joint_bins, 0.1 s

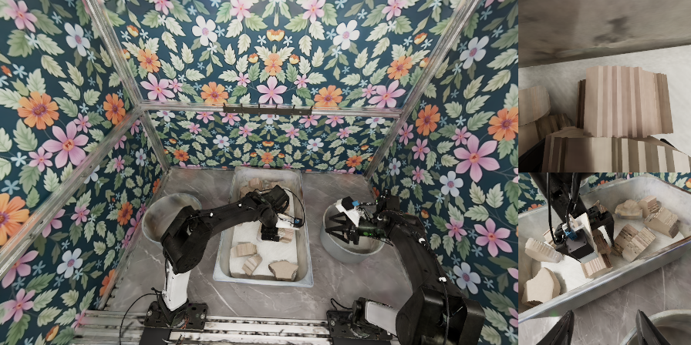R joints -13 70 55 -57 -60 -62, 257 -215 219, 32 81 -49, 89 -43 -13, 53. L joints -45 111 85 -43 8 51, 298 -33 102, 15 -34 -93, -97 13 -20, 91. Camera -118 34 865, 69 2 -72, 4 -100 1

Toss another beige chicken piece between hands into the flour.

128 128 128 128 128 128 148 128 128 128 128 128 128 255
